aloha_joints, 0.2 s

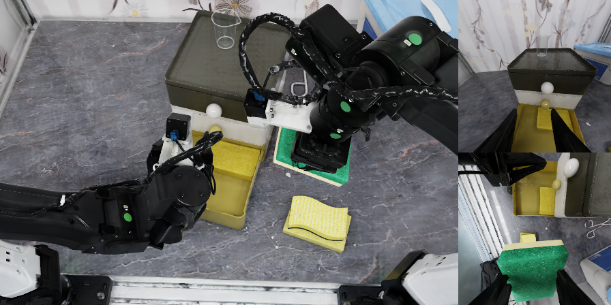R joints 42 76 85 -82 -3 -33, 183 -122 252, 16 23 -96, 96 -24 10, 57. L joints -71 77 30 21 -64 -21, 239 63 191, 98 -10 -18, -11 -99 -5, 51. Camera -146 -26 773, 52 3 -85, 4 -100 -1
[-1.241, 1.348, 0.522, 0.372, -1.125, -0.359, 0.54, 0.736, 1.319, 1.477, -1.431, -0.049, -0.579, 0.60]

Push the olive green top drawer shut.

[-1.203, 1.382, 0.537, 0.449, -0.951, -0.316, 0.55, 0.706, 1.283, 1.499, -1.443, -0.088, -0.615, 0.56]
